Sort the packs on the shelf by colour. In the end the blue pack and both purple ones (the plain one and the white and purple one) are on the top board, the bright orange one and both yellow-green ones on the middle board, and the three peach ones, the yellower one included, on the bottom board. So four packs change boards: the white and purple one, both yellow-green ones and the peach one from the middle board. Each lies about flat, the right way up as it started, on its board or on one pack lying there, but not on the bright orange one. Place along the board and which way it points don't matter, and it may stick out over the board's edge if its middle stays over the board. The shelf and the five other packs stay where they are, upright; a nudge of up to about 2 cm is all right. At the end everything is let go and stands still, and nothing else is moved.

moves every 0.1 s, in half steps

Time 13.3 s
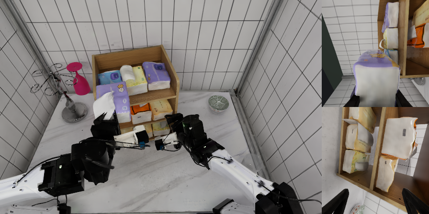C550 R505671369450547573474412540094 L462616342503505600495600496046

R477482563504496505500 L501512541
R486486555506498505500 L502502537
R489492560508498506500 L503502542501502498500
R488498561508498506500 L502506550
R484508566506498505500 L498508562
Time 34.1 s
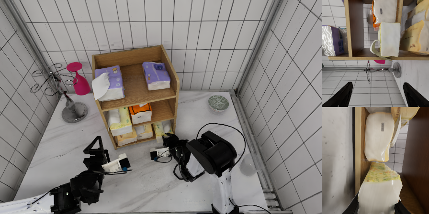C550 R500707376450525583489403523041 L441663340498506600502600494092

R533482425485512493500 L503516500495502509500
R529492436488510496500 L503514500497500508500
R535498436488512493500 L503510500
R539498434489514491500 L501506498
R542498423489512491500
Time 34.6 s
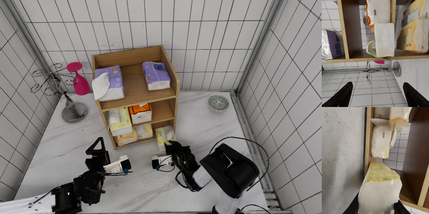C550 R503704362453534581485406530041 L442665340498508600497600492092

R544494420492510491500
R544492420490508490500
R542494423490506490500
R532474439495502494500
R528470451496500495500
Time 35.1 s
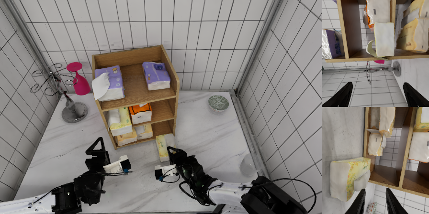C550 R506694349451532581485405528037 L442665340498508600497600492092

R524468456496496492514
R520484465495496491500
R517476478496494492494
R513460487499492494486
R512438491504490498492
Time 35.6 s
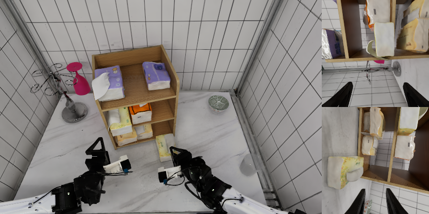C550 R509683345448529580485404525037 L442665340498508600497600492092

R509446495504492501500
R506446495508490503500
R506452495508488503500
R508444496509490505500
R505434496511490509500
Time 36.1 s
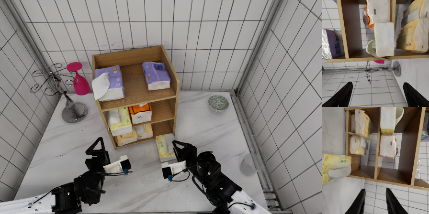C550 R511671345443522579489402519037 L442665340498508600497600492092

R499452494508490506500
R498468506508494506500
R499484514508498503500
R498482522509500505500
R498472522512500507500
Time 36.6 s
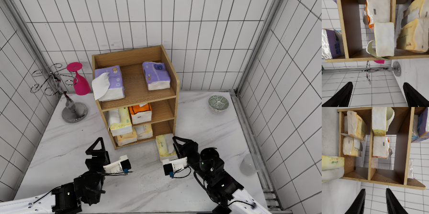C550 R510667347441519578490402516037 L442665340498508600497600492092

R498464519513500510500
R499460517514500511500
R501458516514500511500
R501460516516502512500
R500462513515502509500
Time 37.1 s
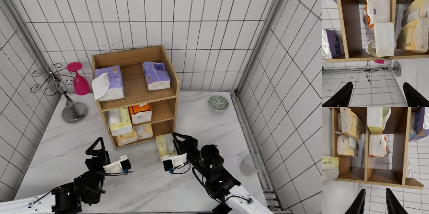C550 R510665350440514579493401513037 L442665340498508600497600492092

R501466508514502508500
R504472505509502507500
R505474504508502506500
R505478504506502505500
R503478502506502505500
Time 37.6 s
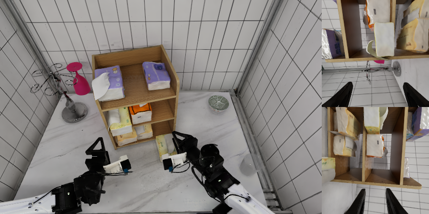C550 R510664351440512579494401511037 L442665340498508600497600492092

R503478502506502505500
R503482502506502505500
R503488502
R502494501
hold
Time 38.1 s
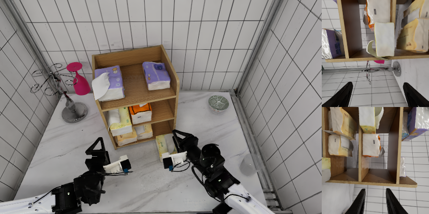C550 R510661351440509580496400508037 L442665340498508600498600492092

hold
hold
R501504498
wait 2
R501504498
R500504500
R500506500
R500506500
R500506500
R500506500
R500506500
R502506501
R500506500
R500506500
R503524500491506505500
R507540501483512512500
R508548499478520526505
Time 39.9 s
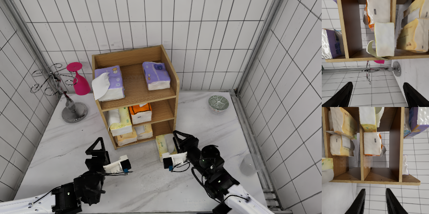C550 R511664351442510581500401513037 L442665340498508600498600492092

R508542499477524536505
R508532499478528541508
R510526500478530544505
R510524500479532547508
R511526499480532548505
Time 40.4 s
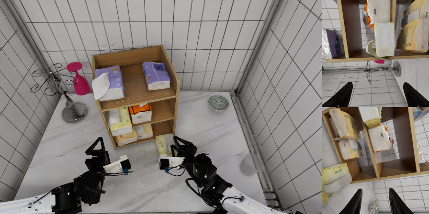C550 R510674349451513586523407527048 L442665340498508600498600492092

R513528500478532548508
R513528500479532550505
R511526499479532550508
R511526496479532550505
R511526496479532550507
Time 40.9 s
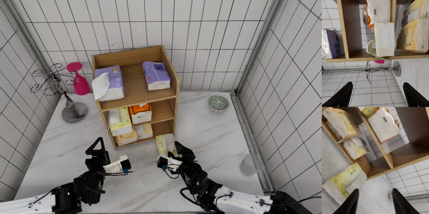C550 R510684348461518590548421537060 L442665340498508600498600492092

R512528497479532550505
R506522499479532550508
R499512502481532554505
R498518499479532550507
R498524499478532548505
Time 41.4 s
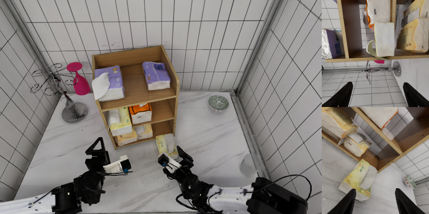C550 R509692346472524593572441537070 L442665340498508600498600492092

R498528499478530548508
R500536497476530544505
R501538496476530544508
R498536496476530544505
R498536496477530543508
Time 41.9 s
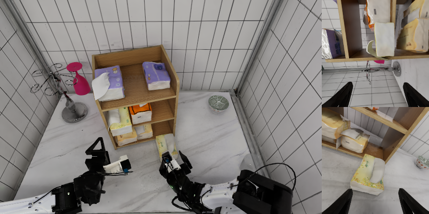C550 R509699345479533592590468531082 L442665340498508600498600492092

R499536494478528538505
R501528496482522529500
R499524494486518525505
R498520496487514520505
R495520496488512516500
